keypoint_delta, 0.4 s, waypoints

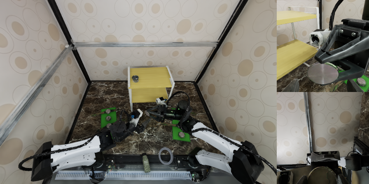R 66 581 326, -99 2 10, 2 100 -3, 39. L 43 590 310, 76 6 65, 65 1 -76, 63. Camera 876, 1 77 64, 100 -1 0

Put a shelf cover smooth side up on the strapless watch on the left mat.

R500500500500504500500495500 L508495506496491505502493497
